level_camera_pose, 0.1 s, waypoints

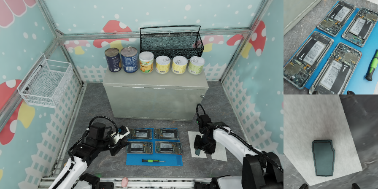R 310 859 283, 1 100 -4, 91 -3 -42, 45. L -104 756 296, 70 62 36, 46 0 -89, 27. Camera 908, -2 78 62, 100 3 0
R578715321501600496591497458045 L474689324570562536546500411027

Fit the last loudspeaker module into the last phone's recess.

R578719324500600500591499459046 L474689324570562536546500411028
